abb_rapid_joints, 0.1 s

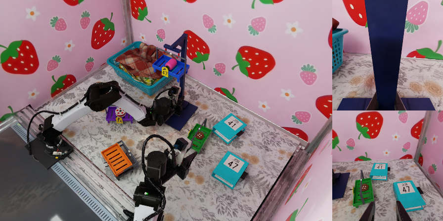R joints 28 24 20 -7 33 6, 252 -274 228, 98 -9 -17, -10 -100 0, 29. L joints -39 149 93 47 -44 -6, 564 13 61, 99 11 -11, 11 -99 0, 18. Camera -173 -534 1025, 49 43 -76, 65 -76 -1
T_ROB_R: MoveAbsJ [28.5,23.9,19.6,-7.0,33.1,5.9], vmax, fine, tool0;
T_ROB_R: g_MoveTo 29.4;
T_ROB_L: MoveAbsJ [-38.8,149.1,93.2,47.2,-44.0,-5.8], vmax, fine, tool0;
T_ROB_L: g_MoveTo 18.2;

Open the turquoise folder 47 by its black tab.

T_ROB_R: g_MoveTo 30.1;
T_ROB_L: MoveAbsJ [-40.7,145.9,88.5,47.1,-41.4,-6.0], vmax, fine, tool0;
T_ROB_L: g_MoveTo 0.0;
